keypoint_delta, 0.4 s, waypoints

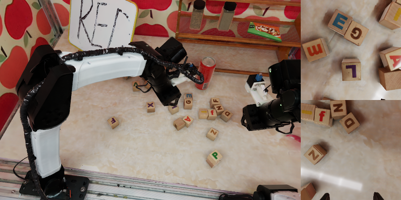R 297 550 308, -4 94 33, 99 -1 15, 45. L 66 594 425, 34 93 15, 43 -2 -90, 46. Camera 695, 0 82 57, 100 0 0

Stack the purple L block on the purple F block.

R500500500496500499504500501 L506523498490504507491502498
